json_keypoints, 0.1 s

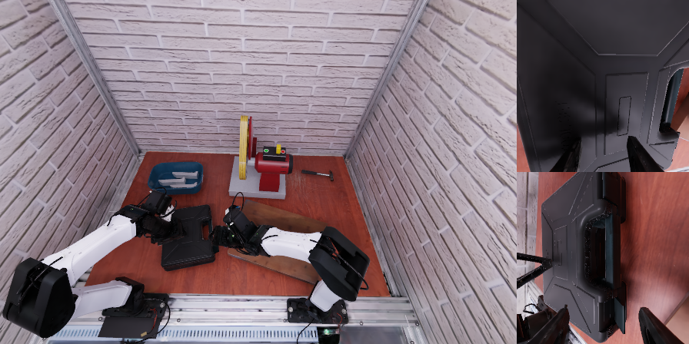R 211 49 90, 25 67 -69, 16 -74 -65, 62. L 218 204 82, 19 -26 -95, 23 -92 30, 42. Camera -132 -80 887, 65 -1 -76, 2 -100 3
{"right": {"points": [180.7, -31.5, 173.8, 204.4, 79.5, 117.3, 217.9, 18.9, 63.5]}, "left": {"points": [194.8, 235.0, 195.5, 225.3, 175.7, 91.1, 210.9, 232.6, 72.7]}}

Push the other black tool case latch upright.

{"right": {"points": [169.4, -34.9, 167.3, 188.0, 76.4, 109.1, 201.2, 15.1, 55.1]}, "left": {"points": [186.2, 238.2, 176.5, 206.5, 182.2, 67.9, 190.5, 239.6, 52.7]}}
